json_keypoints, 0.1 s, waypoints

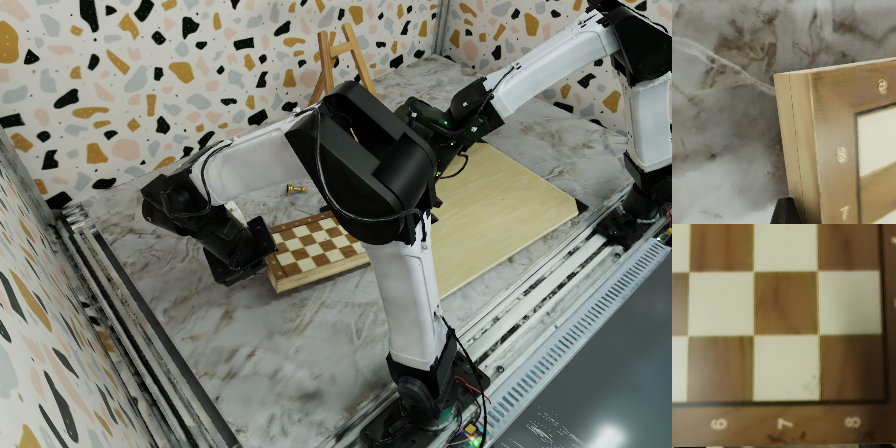R 279 106 35, 11 55 -83, 98 -21 -1, 80. L 324 362 57, 13 -39 -91, -29 -89 34, 0. Camera -136 583 637, 55 -46 -70, -64 -77 0
{"right": {"points": [265.1, 39.8, 134.5, 229.8, 116.7, 35.8, 327.3, 95.3, 34.8]}, "left": {"points": [307.7, 408.6, 166.8, 320.6, 353.0, 60.8, 326.4, 370.9, 54.0]}}

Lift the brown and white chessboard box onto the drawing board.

{"right": {"points": [264.0, 11.6, 183.0, 230.3, 100.1, 93.9, 329.3, 83.8, 96.7]}, "left": {"points": [294.0, 339.5, 172.0, 306.9, 273.9, 71.8, 311.7, 291.2, 63.1]}}
